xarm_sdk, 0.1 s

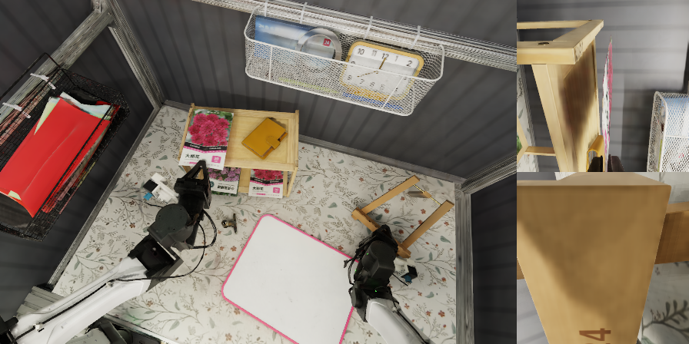R 491 -306 44, 85 -31 -43, -38 20 -90, 27. L 450 213 247, 98 18 -9, 9 -1 100, 3. Camera 232 -1 807, 40 13 -91, 30 -95 0
right.set_servo_cartesian([490.9, -306.1, 43.9, -115.3, 3.1, -111.7])
right.set_gripper_position(252)
left.set_servo_cartesian([450.0, 213.4, 246.6, 95.1, -1.4, 100.1])
left.set_gripper_position(26)

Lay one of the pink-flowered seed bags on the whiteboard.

right.set_servo_cartesian([485.2, -304.7, 45.8, -115.7, 3.5, -111.2])
right.set_gripper_position(428)
left.set_servo_cartesian([443.9, 213.4, 250.6, 94.4, -1.1, 100.7])
left.set_gripper_position(0)
